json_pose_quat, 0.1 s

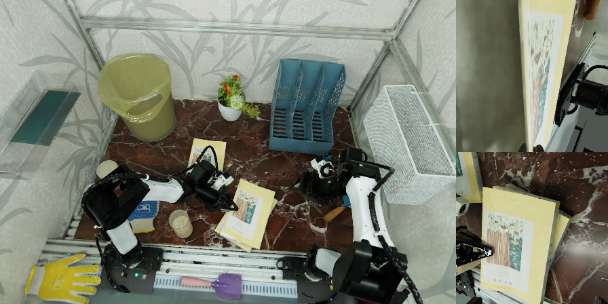R 212 -244 164, 18 58 -79, -12 -79 -60, 72. L 178 -32 61, -20 -84 -50, -3 -50 86, 2. Camera -143 -29 938, 54 3 -84, 6 -100 0
{"right": {"position": [0.212, -0.244, 0.164], "rotation": [0.314, -0.943, 0.085, -0.068], "gripper": 0.072}, "left": {"position": [0.178, -0.032, 0.061], "rotation": [0.495, 0.863, -0.065, -0.080], "gripper": 0.002}}

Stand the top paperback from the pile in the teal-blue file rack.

{"right": {"position": [0.211, -0.221, 0.155], "rotation": [0.391, -0.914, 0.087, -0.055]}, "left": {"position": [0.180, -0.038, 0.066], "rotation": [0.502, 0.859, -0.072, -0.072], "gripper": 0.000}}
